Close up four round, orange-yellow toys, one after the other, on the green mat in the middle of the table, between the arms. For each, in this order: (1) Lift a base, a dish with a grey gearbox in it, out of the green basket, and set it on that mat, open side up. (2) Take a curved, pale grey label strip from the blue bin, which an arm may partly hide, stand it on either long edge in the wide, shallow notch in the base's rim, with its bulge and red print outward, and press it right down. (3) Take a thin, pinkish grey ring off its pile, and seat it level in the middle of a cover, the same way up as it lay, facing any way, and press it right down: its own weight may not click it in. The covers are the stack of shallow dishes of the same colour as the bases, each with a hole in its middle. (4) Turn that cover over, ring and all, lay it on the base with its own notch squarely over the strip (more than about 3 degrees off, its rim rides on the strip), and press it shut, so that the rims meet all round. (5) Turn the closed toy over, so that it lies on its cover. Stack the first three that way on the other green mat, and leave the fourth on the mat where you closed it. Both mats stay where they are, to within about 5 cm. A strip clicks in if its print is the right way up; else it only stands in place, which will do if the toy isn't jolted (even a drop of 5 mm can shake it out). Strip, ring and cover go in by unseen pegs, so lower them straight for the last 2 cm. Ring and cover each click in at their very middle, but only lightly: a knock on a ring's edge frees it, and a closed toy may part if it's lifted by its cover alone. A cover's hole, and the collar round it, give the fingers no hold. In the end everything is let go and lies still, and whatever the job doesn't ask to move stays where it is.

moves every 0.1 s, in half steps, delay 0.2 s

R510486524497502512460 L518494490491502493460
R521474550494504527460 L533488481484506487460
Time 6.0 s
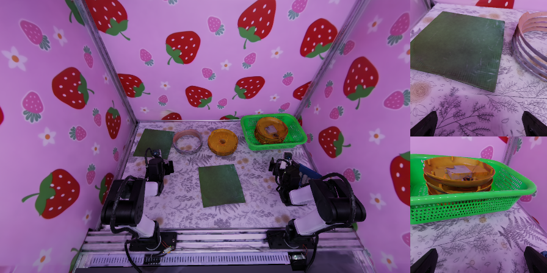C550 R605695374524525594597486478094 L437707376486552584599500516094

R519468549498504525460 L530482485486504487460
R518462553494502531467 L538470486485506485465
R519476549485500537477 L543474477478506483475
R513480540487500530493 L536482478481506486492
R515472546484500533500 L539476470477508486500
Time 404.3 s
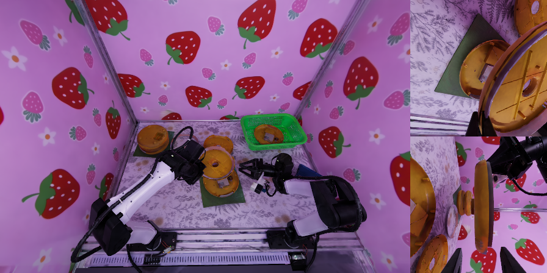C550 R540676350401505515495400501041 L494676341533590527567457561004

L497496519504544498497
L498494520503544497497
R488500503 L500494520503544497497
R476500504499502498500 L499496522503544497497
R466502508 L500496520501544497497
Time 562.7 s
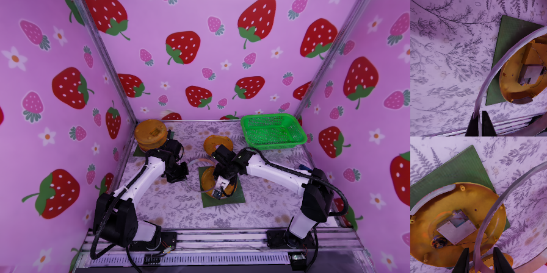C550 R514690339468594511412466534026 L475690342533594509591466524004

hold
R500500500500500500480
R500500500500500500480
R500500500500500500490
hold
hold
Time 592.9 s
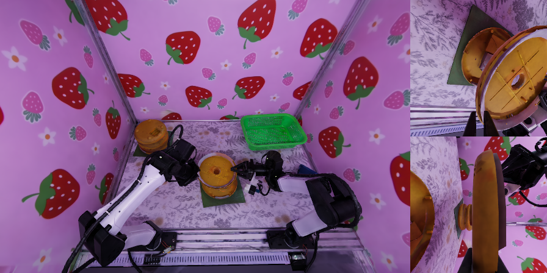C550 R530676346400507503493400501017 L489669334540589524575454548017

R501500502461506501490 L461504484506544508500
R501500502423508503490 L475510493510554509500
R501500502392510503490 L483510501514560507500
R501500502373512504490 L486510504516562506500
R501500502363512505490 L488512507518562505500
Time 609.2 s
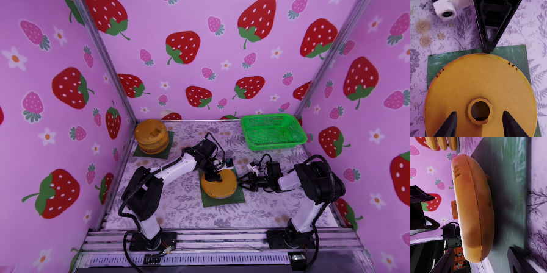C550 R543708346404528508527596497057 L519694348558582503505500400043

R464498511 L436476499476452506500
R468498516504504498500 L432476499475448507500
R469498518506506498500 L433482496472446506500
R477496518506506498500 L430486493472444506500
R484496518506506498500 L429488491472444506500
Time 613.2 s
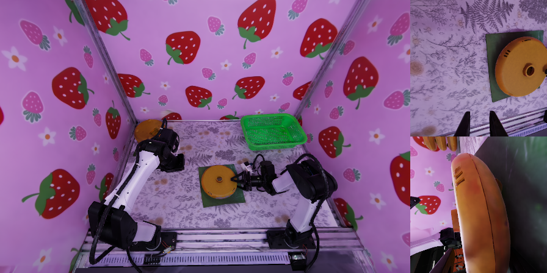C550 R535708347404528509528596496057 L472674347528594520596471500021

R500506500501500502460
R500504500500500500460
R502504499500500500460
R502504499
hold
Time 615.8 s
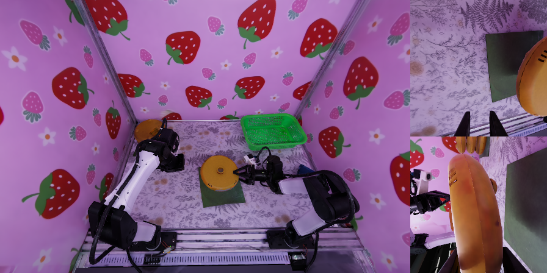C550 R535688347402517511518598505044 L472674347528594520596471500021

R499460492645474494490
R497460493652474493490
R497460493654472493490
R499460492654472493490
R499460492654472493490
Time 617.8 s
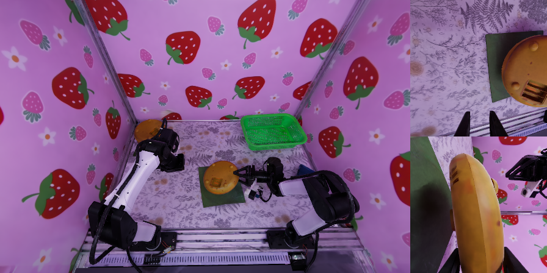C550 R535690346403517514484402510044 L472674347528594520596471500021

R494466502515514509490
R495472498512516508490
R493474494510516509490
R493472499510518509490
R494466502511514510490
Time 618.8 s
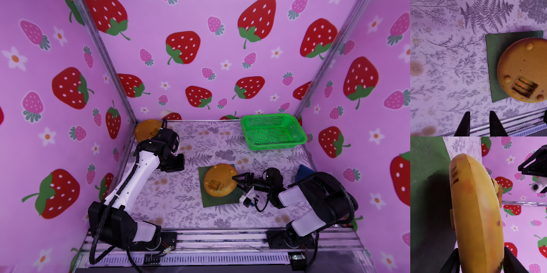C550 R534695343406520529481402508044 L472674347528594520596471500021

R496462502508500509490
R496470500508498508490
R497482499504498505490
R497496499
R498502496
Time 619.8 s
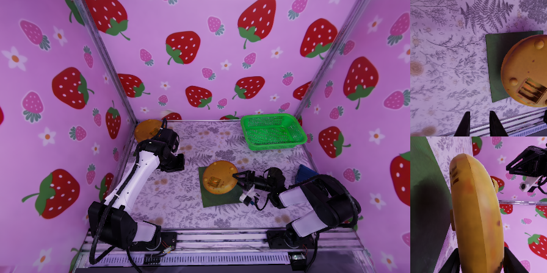C550 R534690343406514530487401504044 L472674347528594520596471500021

hold
hold
hold
hold
hold
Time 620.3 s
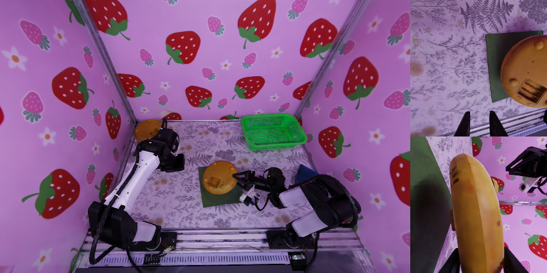C550 R534690343405514529487401504044 L472674347528594520596471500021

hold
hold
hold
hold
hold
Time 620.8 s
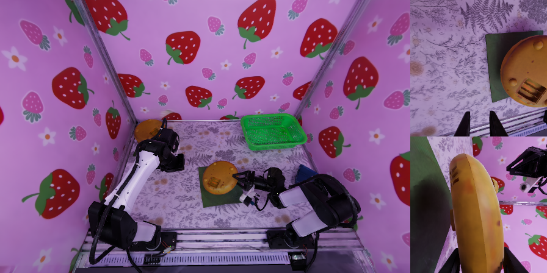C550 R534690343405514529487401504044 L472674347528594520596471500021

hold
hold
hold
hold
hold
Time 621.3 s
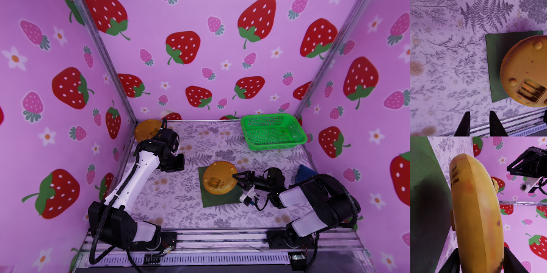C550 R534690343405514529486401505044 L472674347528594520596471500021

hold
hold
hold
hold
hold
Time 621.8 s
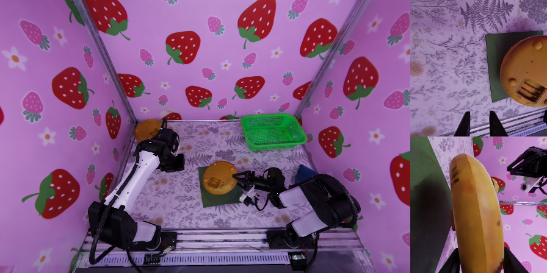C550 R534690343405515529486401505044 L472674347528594520596471500021

hold
hold
hold
hold
hold
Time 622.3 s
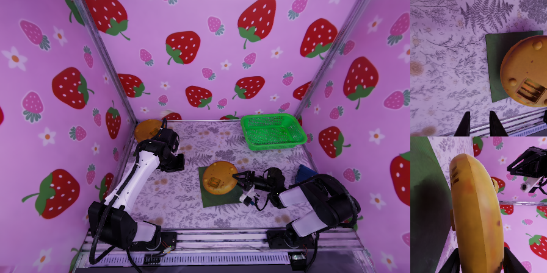C550 R534690343405515529486401505044 L472674347528594520596471500021

hold
hold
hold
hold
hold
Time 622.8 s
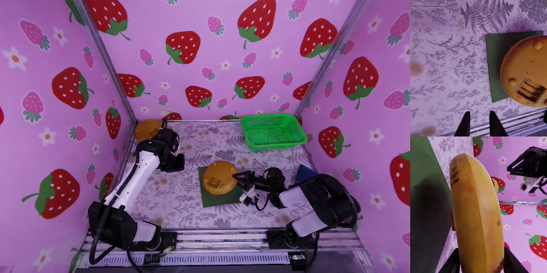C550 R534690343405514529486401505044 L472674347528594520596471500021

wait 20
R498514501
R496524500
R496524500
R495514498505500502490
R495504498511500504490
R495506498509502505490
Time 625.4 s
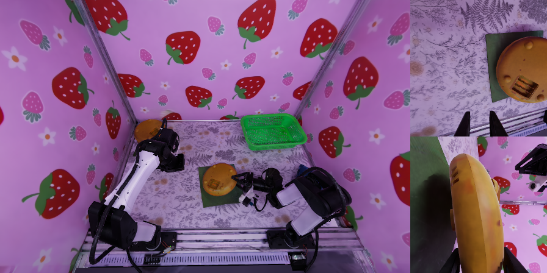C550 R533695343406517529485402509044 L472674347528594520596471500021

R497504497508502503490
R498504496505502502490
R502510495
R501512493
R501510493
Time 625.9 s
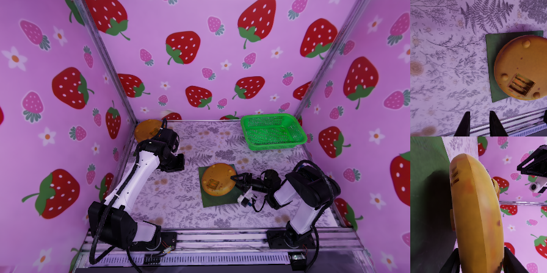C550 R532697344406515529486401505044 L472674347528594520596471500020

R503508492
R503508492
R503508492
R503508492
R503508492
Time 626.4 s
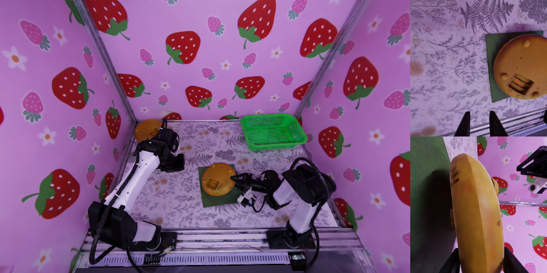C550 R532698344405514529487401503044 L472674347528594520596471500020

R501506493
R502506495
R500506496
R501506497
R501506497
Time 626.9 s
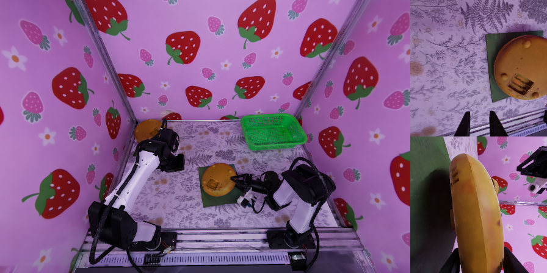C550 R532698344406514530487401503044 L472674347528594520596471500020

R501506497
R501506497
R501506497
R501506497
R501506497
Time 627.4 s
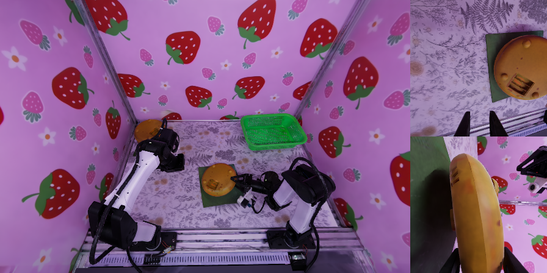C550 R532698344406514530487401503044 L472674347528594520596471500020

R501506497
R501506497
R501506497
R501506497
R501504497497498499519
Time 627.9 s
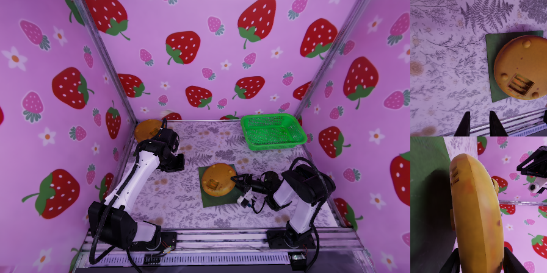C550 R532698344406514530487401503044 L472674347528594520596471500020

R501504497497498499519
R501504497497498499517
R499494503
R498488505506500504500
R496488506508500503500
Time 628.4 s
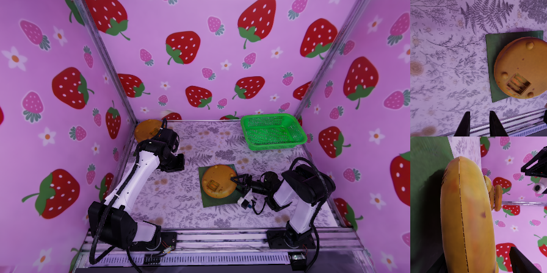C550 R533700342406516529485401507062 L472674347528594520596471500020

R504494505506500499500
R511498504507500497500
R512506503507500495500
R513512501503500492500
R510518498502500490500
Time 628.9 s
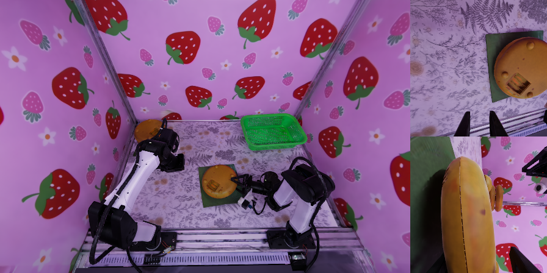C550 R533701342406517529485401508062 L472674347528594520596471500020

R507524497502500488500
R506526498502500488500
R504528498500500489500
R504528500497500488500
R505528502497502488500
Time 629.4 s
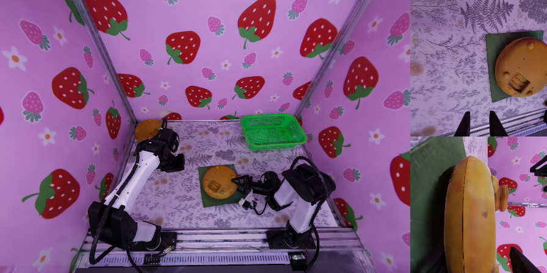C550 R535704342406521528480402507062 L472674347528594520596471500020

R504522505495504489500
R506514508495504489500
R507508510495504489500
R507500512496504491500
R507500510495506489500
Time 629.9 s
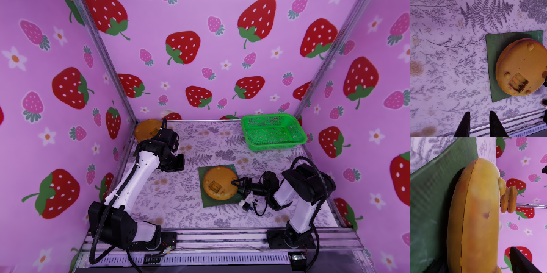C550 R535708341408527527475404512062 L472674347528594520596471500020

R508502509493506490500
R508504509493506488500
R508504509493506488500
R511504510491506489500
R515504509492506491500
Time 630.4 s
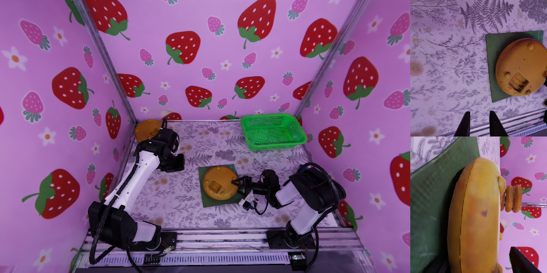C550 R536708341409533526471406517062 L472674347528594520596471500020

R518504507490508491500
R520504507488508492500
R523498503489506494500
R526496504489506496500
R525494502490504498500
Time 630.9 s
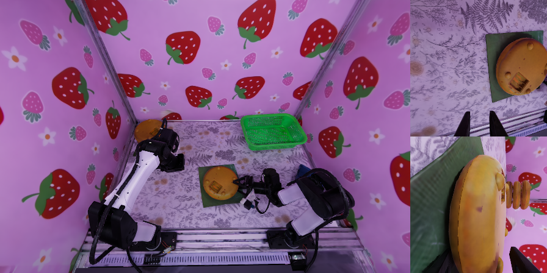C550 R539709341412538527468409525062 L472674347528594520596471500020

R520498496488502498500
R516500491488500498500
R516498491489500500500
R517496493490500502500
R517496493490500502500
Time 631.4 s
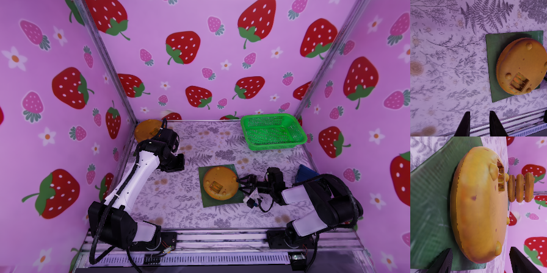C550 R543708342413540528469410532062 L472674347528594520596471500020

R509496492492500501500
R503498492
R501498493
R501500493
R501500493
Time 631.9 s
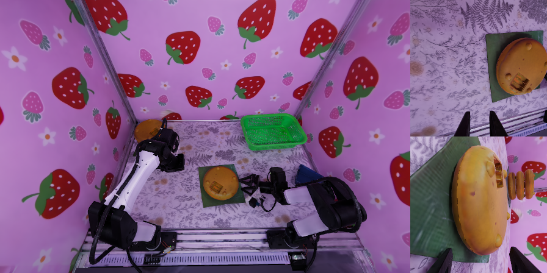C550 R546707342413540528470411535062 L472674347528594520596471500020

R502500495
R500500496
hold
hold
hold
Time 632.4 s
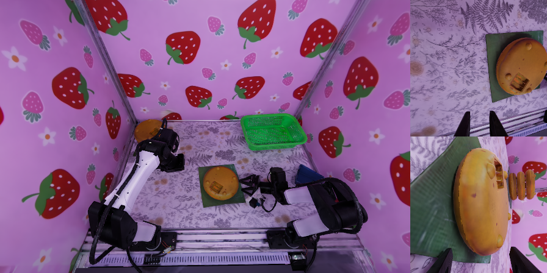C550 R546707341413541527470412537062 L472674347528594520596471500020

hold
hold
R506490499500498496500
R516482497499500492500
R521470498499500492500
R520470491495500489500
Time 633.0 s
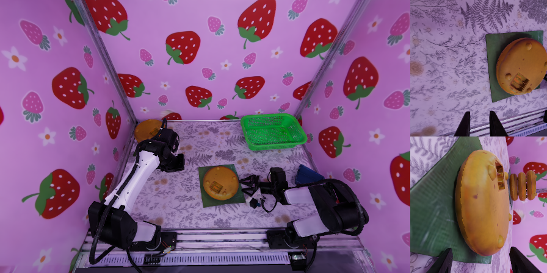C550 R546707341413542527469412536062 L472674347528594520596471500020

R514464487490498491500
R509452485488498492500
R507440486487500495500
R506436484488500497500
R506464484486500497500
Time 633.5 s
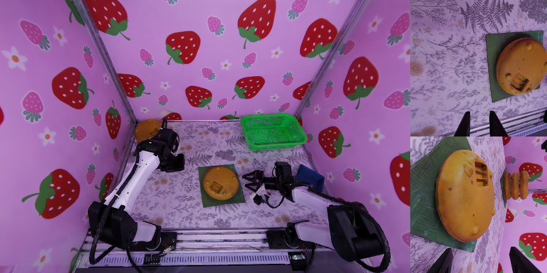C550 R548695342414543528466412532062 L472674347528594520596471500020

R504494485485500496500
R503514488485500496500
R501512493490502498500
R502508499495502498500
R501504502
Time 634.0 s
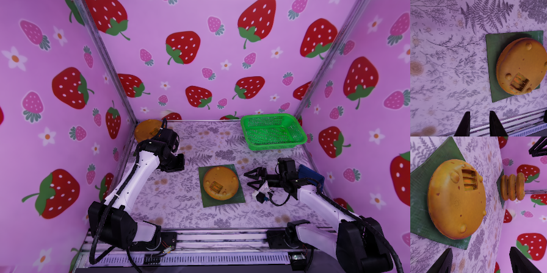C550 R549688340415545526465413536062 L472674347528594520596471500020

R502504504
R502504504
R502502504
R502502504
R502500504
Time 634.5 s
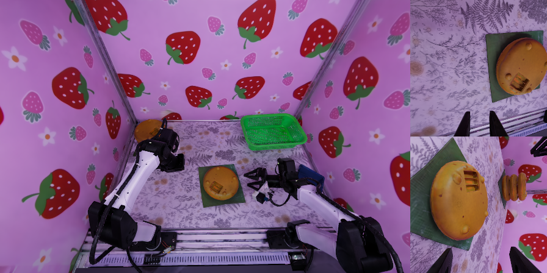C550 R549688340415546526465414537062 L472674347528594520596471501020

hold
hold
hold
hold
hold
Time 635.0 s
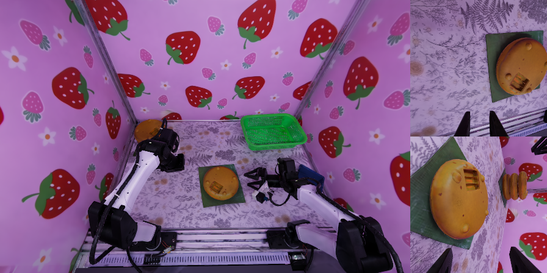C550 R549688340415546526465414537062 L472674347528594520596471501020

hold
hold
hold
hold
hold
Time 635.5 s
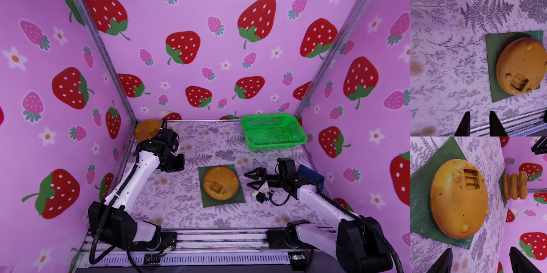C550 R549688340415547526465414538062 L472674347528594520596471501020

hold
hold
hold
hold
hold
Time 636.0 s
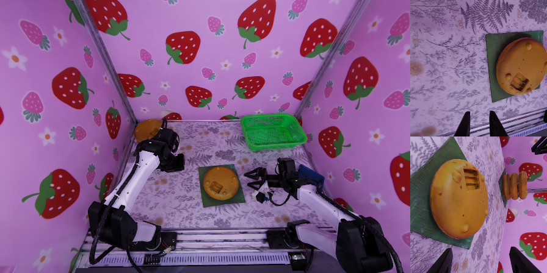C550 R549688340416547526465414538062 L472674347528594520596471501020

done
